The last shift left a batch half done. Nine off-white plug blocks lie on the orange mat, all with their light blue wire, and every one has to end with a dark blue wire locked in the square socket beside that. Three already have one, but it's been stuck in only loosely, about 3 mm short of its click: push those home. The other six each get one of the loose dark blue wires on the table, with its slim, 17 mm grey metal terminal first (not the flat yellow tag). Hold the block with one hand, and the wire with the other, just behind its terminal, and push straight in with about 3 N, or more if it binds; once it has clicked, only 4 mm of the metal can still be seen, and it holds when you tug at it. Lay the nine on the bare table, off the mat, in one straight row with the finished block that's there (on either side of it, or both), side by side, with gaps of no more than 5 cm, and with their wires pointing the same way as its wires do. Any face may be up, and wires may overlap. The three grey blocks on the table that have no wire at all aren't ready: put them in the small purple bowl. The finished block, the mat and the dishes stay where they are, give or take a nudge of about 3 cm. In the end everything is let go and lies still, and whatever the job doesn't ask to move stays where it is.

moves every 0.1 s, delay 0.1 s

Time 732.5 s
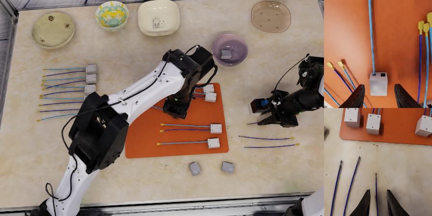C568 R565710322444583494489500599027 L504712330498600497535503594043

R501515497 L506503499
R501515496497499501500 L505505499
R500515496 L505505499
R500515496 L505505498
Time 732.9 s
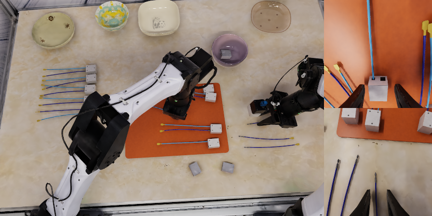C568 R565712322444583494489500599027 L505714330499600497535503594043

R500514496 L505504498
R500513496 L505503498
R500512495 L505501498
R500511495497500501500 L504501498
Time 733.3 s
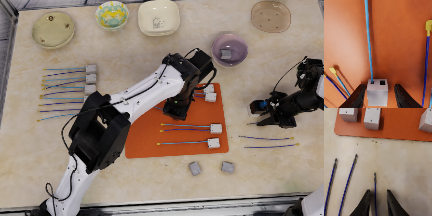C568 R565713323444583494488499599027 L505715330499600498534502594043

R500511495497500501500 L504500498
R500510495497500501500 L504500497
R500509495497500501500 L504500497
R500508496497499501500 L503500498
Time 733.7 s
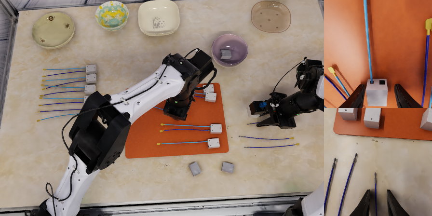C568 R565714322444582494489500599027 L505715330500600498535502594043

R499506496498499500473 L502500499500500500476
R499506496498499500473 L500500501500500500476
R500506499499499499491 L500500501501500500487
R501506498 L500499501501500500495
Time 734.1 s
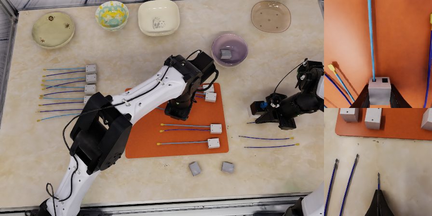C568 R565714322442581493489501599001 L506716329499600498535502594025

R501506499 L500499501501500500495
R501506499 L500499501500500500495
R501506499 L500499501500500500476
R501506498
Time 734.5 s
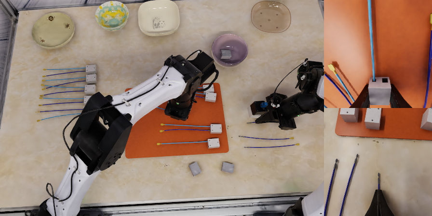C568 R565714322442581493490501599001 L506716329499600498535502594024

R501506498
R501506498
R501506498
R501506498
R501506499
R501506498
R501506499
R501506499
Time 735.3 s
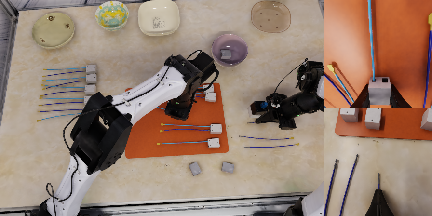C568 R565714322442581493490501599001 L506716330499600499535502594024

R501506499
R501506499
R501506498
R501506499
R501506498
R501506498
R501506499
R501506498 L500492499
R501506499 L500485500
R501506499 L500475500
R501506499 L500468499
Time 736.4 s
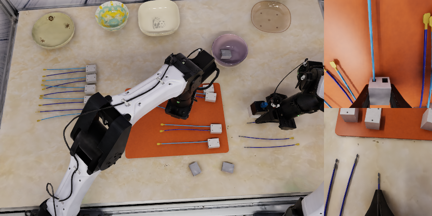C568 R565714322442581493490501599001 L506713330499600499535501594024

R501506498 L498460497500504500490
R501506498 L497453496499509500490
R501506498 L495449495499513500490
R501506498 L495460495499511500490
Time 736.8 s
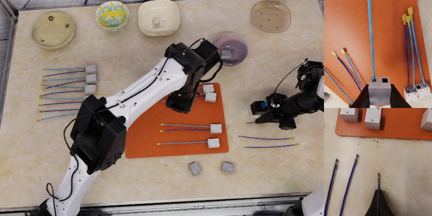C568 R565714322442581493490501599001 L508702331500600500538500592024

R501506498 L491471492498516502490
R501506499 L488479491497521503490
R501506499 L488483493497526501490
R501506498 L488489495498528500490
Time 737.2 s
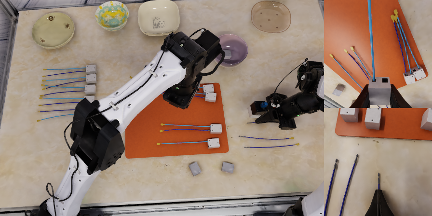C568 R565714322442581493490501599001 L507694330500600499552501585024

R501506498 L487493496498529499490
R501506499 L487493497498530498490
R501506499 L489488499499530496490
R501506499 L491485500501531495490
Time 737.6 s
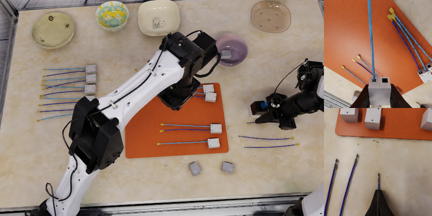C568 R565714322442581493490501599001 L503696328496600494573507568024

R501502499 L491484500501531495490
R501498499 L492486500501531494490
R501495499 L492487501501530494490
R501492498 L492488501501530494490
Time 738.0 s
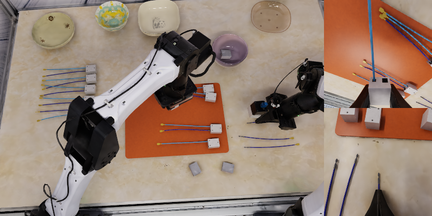C568 R565714322442581493490501599001 L500695327495600492589508544024

R501488498 L493487502502530493490
R501485499 L494487502502531493490
R501480500 L493487502502531492490
R500476501 L494487503502530492490
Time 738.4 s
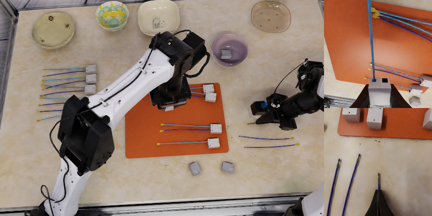C568 R565714321442581492489503599001 L496695327495599490598507518024

R500471501 L493488502502530492490
R500467501 L494488503502530492490
R488467501509499500500 L494489502502531492490
R476469501516499501500 L495488503502531492490
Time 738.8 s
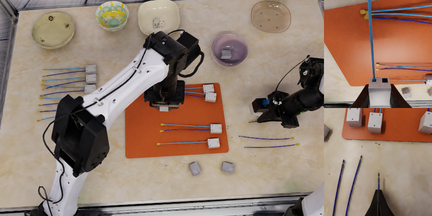C568 R566710321443581491489503599001 L493695326495599489599504489024

R464472499521499503500 L494489502502531492490
R459473504524501505500 L494488502502530492490
R460474511526502506500 L493488501502530492490
R461474516527503506500 L494488502502530491490
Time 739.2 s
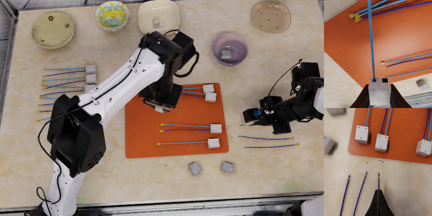C568 R556705317442582502485487598001 L491695326494599487592500462024

R461473518528503506500 L494489502502530491490
R460472518528504506500 L495489502502530491490
R460470518528504507500 L495489502502530491490
R461469519529504506500 L495489502501531491490
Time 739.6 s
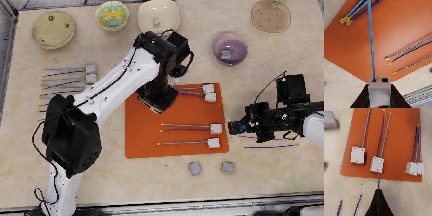C568 R544702315439577518485466593001 L488695326494599486578496438024

R463468521530505506500 L495489501501531490490
R463467522530506505500 L494490501501530490490
R463465522531507506500 L494490499501530491490
R463463523532507506500 L495489500502530490490
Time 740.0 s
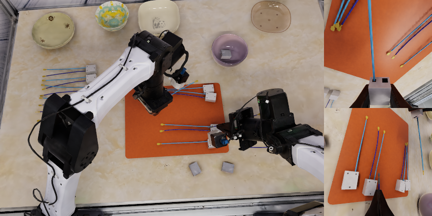C568 R532700314436570533484446583001 L485696325494599484557490419024

R464461523532508507500 L496489501502530490490
R464458523533508507500 L495490501501530490490
R463455523533509508500 L495490501501530489490
R464456522532509509500 L495491500501530490490
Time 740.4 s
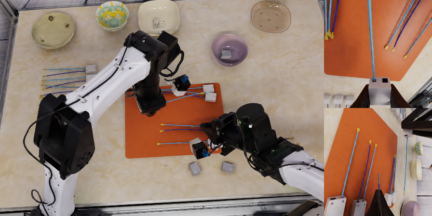C568 R520698314435559548484428568001 L483696325494599484532486406024

R476461521525509509500 L497490500502522491490
R482467525519509509500 L503489501503514491490
R484470527514508509500 L507490501503507492490
R481475525510505508500 L509490502503504493490
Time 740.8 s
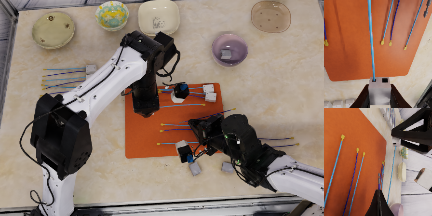C568 R513696316437550559486418555001 L481696325494598483512484402024

R479471523509504509500 L509490502503502494490
R480467522510503510500 L510490502503502494490
R482469519509503510500 L510490502503501494490
R483472516508503509500 L510491502502501494490
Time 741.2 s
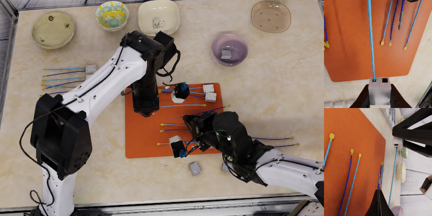C568 R509698320438549561487417554001 L481695325495599484511484402024

R485471514508502509500 L509491502502501494490
R484469513508502509500 L512492501502501494490
R484469512508502509500 L514493500501501495490
R483470510507502509500 L516493500501501495490
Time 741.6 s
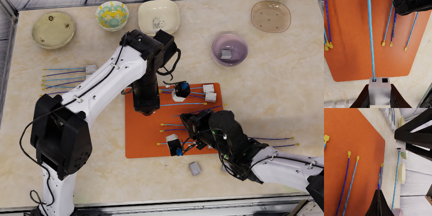C568 R507698321438549561487416553001 L482694326496599485510485402024

R485470510507502509500 L513495500501500496490
R488470510507503509500 L509499498499500497490
R490470511507503509500 L505501497498499497490
R490471510507502509500 L505500498499499497490
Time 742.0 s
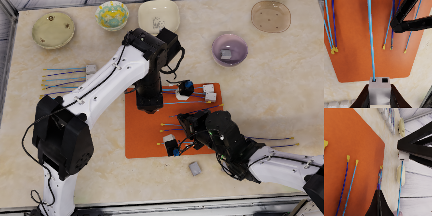C568 R505698321437549561487416553001 L484693326497599487509487401024

R491471510507502509500 L505499498499499497490
R491471510507502509500 L505499498499499497490
R492474509506502508500 L505499498499499497490
R494480506504501505500 L504499499
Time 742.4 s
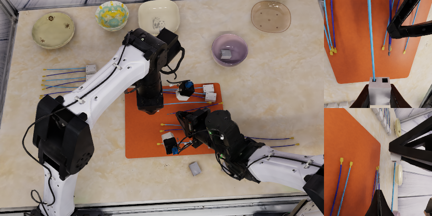C568 R504695323436544563491415551001 L485693326498599486509486401024

R497488503502501503500 L503499500
R499493500
R501496499
R501497499
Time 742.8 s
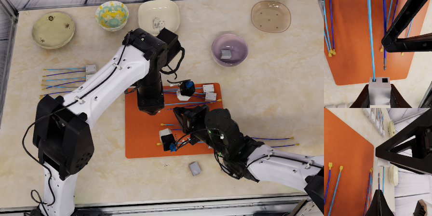C568 R502691324435541565495413549001 L486693325499599485509485402024

hold
R501502499
R501504499
R501504499
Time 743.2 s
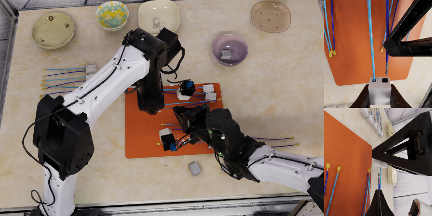C568 R502690324435539565495413548001 L486693326500599485509485402024

R501503499
R501503499
R501503499
R501503499
R501502499
R501502500
hold
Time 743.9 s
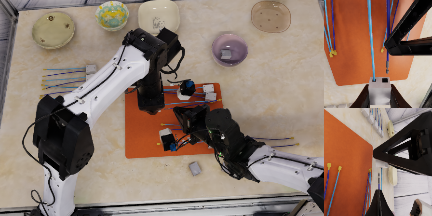C568 R502690324435540565495413549001 L486693326500599485509485402024

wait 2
L502500499
L505501498
L505501499
L507501500
L508501501
L508501502
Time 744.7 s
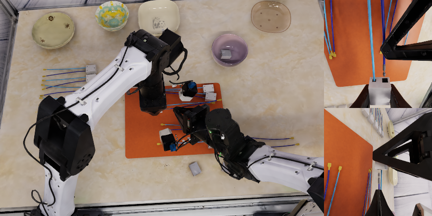C568 R502690324435540565495413549001 L487693325500599486509486401024

L505504500
L501506499
L499507499498500502490
L499506499
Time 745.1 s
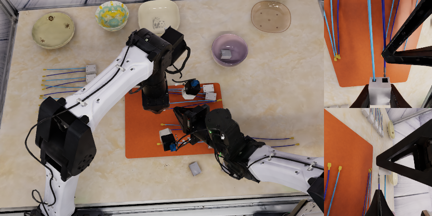C568 R503690324435540565495413549001 L489692326501599488509488401024

L499506499
L499506499
L499504499
R499497501 L499502499
R498496501
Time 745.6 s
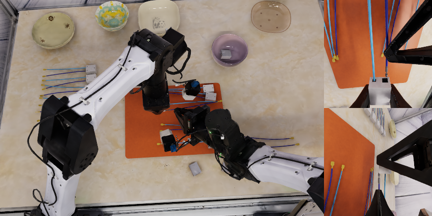C568 R503692323436542564494414550001 L489693326500599486509486401024

R498496501
R499496502
R499496502
R499496501
R498496501 L495499500
R499496501 L492499500
R499496502 L489498500
R499497501 L487497499
R499496501 L486497499
L489494501
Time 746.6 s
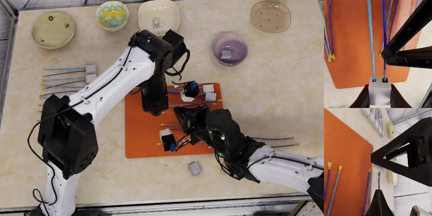C568 R503690324435540565495413548001 L488694325499599484509484402024

R501504499 L492491502
R501504499 L498490502503501498490
R501504499 L501490503503501498490
R501504499 L502490503503501498490
R501504499 L502490503503500498490
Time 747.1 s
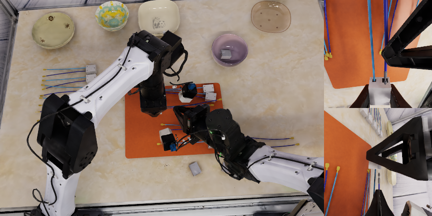C568 R503690324435539565496412548001 L487695325498599483509484402024

R500503499 L500491503502500498490
L499492502
L499492502
L499492502
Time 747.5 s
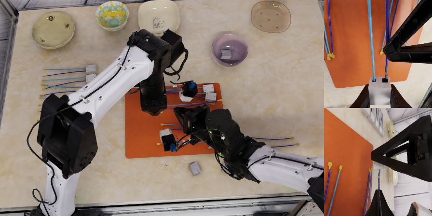C568 R503691324436541565494413549001 L487694325499599484509484402024

L499493501
L500494501
L500494501
L500494500
L500494500
L500495500
L500498500
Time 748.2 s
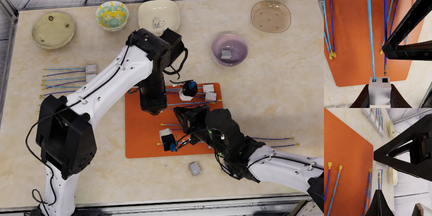C568 R503691324436541565494413549001 L487693325499599485509485401024

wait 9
L500504500
L500507500
L500507500
L500506500
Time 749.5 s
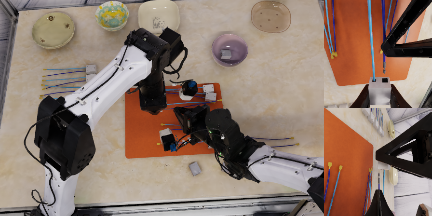C568 R503691324436541565495413549001 L487693325500599485509486401024

L501505501
L501504501
L501504501
L501504501
L501504501
L501503501
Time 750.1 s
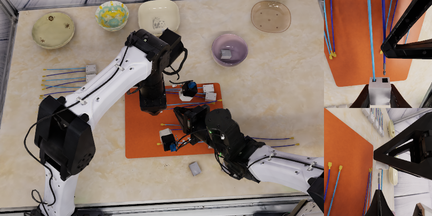C568 R503691324436541565495413549001 L487693325500599485509485401024

L500502500
hold
hold
hold
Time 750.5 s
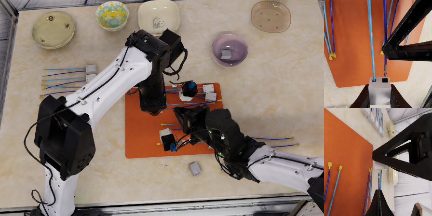C568 R503691324436541565495413549001 L487694325500599486509486401024

hold
L502500500
L504499501
L506499501
L509499501
L508500500
L505501499
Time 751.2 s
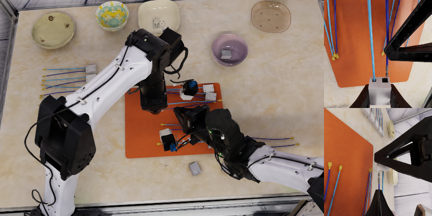C568 R503691324436541565495413549001 L488693326501599487508487401024

L503502498
L503501498
L503501498
L503501498
L502501497
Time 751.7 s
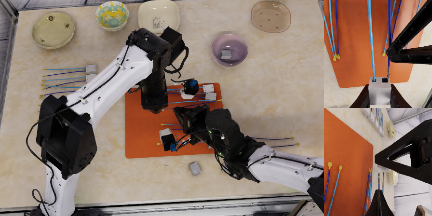C568 R503691324436541565495413549001 L488693327501599486508486401024

L501501497
hold
hold
hold
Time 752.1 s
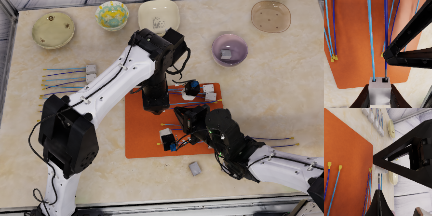C568 R503691324436541565495413549001 L489694326500599485509485401024

hold
R497500500
R494500500
R492500499
R491501500
R491499498500498501500 L505500503501500498490
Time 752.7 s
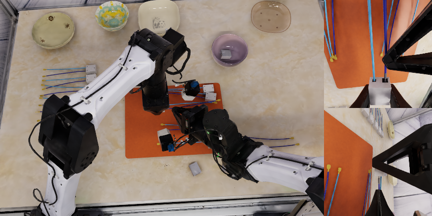C568 R501690324436540565495413548001 L489693326499599485509485402024

R490497497500497502500 L510500503502500496490
R488495495501495503500 L515499504502501494490
R485493494501494503500 L519499505503501492490
R485493494501494503500 L519499505503501492490
R485493494501494504500 L519498505503501492490
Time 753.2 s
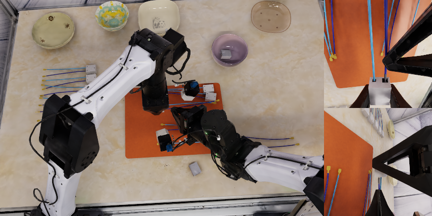C568 R501691324436540566495413549001 L488694326499599485509485402024

R486493494501494504500 L518498505503501492490
R486493494501494504500 L518498505503501492490
R487493494501494503500 L518498504503501492490
R487492494501494503500 L518498505503501492490
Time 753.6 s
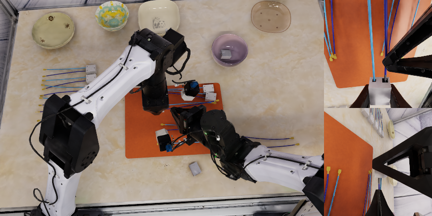C568 R500691324436540566495413549001 L488694326499599485509485402024

R490495496501496502500 L513498503502501494490
R494496498500497502500 L508498503502500496490
R498498499500499501500 L504499502502500498490
R499499500 L501499502501500499490
R501500501500500500500 L498499501501500501490
R503501502500501499500 L495499501501500502490
R504502503 L494499500
R504502503 L494499501
R504502502 L494499501
R504502502 L494500501
R504502502 L494499501
R504502502 L494499501
R504502502 L494499500
R504502502 L494499500
R504502502 L494499501
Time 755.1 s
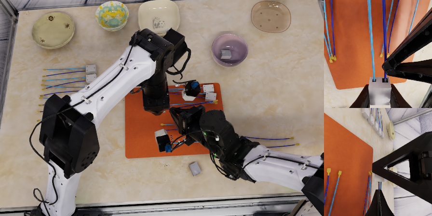C568 R500691323436540565495413549001 L489694326500599485509485402024

R503500502 L495498501
R503499502 L495497501
R503500502 L494497500
R503500501 L494498500
